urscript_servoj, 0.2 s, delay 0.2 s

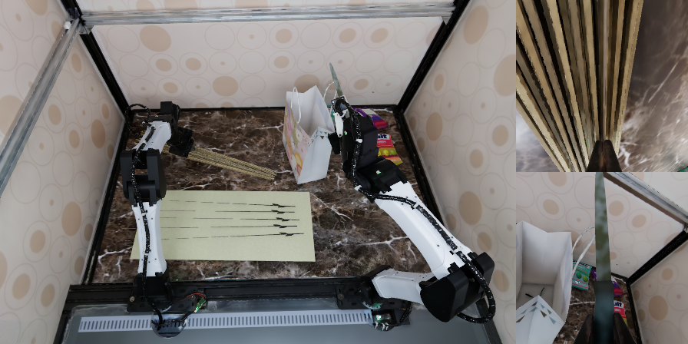R joints 26 70 69 -18 33 -18, 382 -220 355, 95 -14 -28, 0 -89 46, 17. L joints 1 141 116 -48 16 -68, 544 274 22, 30 -27 -92, 86 -34 38, 1. Camera -172 27 985, 53 -1 -85, -1 -100 0
servoj([0.4564, 1.2277, 1.2076, -0.3199, 0.5821, -0.3059]) # right
rq_move(208) # right
servoj([0.0249, 2.4674, 2.0297, -0.8400, 0.2783, -1.1837]) # left
rq_move(253) # left

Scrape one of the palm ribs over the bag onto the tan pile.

rq_move(255) # right
servoj([0.0229, 2.4653, 2.0339, -0.8458, 0.2777, -1.1857]) # left
rq_move(212) # left
